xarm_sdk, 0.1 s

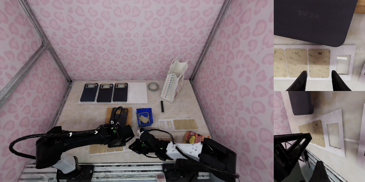R 119 -15 63, 17 78 -60, -11 -59 -80, 0. L 155 64 53, 22 2 -97, 10 -100 0, 46. Camera -118 -55 890, 64 0 -77, -1 -100 0
right.set_servo_cartesian([118.8, -14.8, 62.5, -127.2, -1.0, -11.5])
right.set_gripper_position(0)
left.set_servo_cartesian([154.8, 63.9, 53.5, 180.0, -13.0, 5.6])
left.set_gripper_position(418)

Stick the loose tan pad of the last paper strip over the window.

right.set_servo_cartesian([113.9, -19.9, 52.4, -128.5, 0.3, -11.0])
left.set_servo_cartesian([152.9, 66.9, 51.5, 180.5, -13.6, 4.5])
left.set_gripper_position(420)
